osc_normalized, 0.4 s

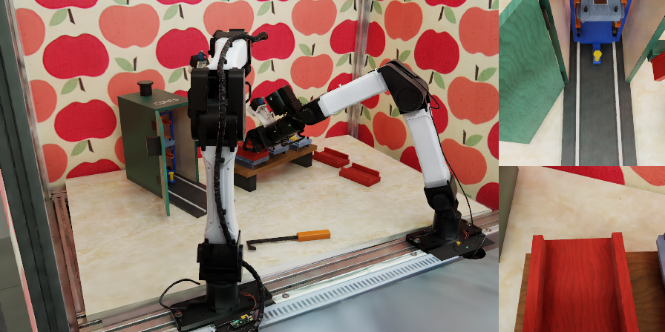R 471 -2 144, 78 27 -56, 33 -95 1, 84. L 377 192 295, 66 24 -71, 34 -94 -1, 79. Camera -699 577 632, 83 -40 -40, -43 -90 0

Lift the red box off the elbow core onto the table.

[0.068, 0.018, -0.049, 0.003, -0.005, 0.000, -0.82, 0.000, 0.000, 0.000, 0.000, 0.000, 0.000, -0.69]
